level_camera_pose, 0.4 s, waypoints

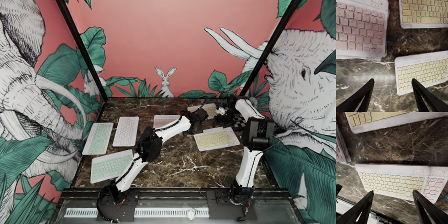R 355 781 532, -25 97 -3, 96 26 13, 80. L 168 785 491, 17 93 32, 97 -22 12, 78. Camera 869, 1 77 64, 100 -1 0
R589695383475597497596526513080 L542696373517593532597478512078

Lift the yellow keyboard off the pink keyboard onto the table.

R599700379478597494596522518080 L551701369512591539596479519078
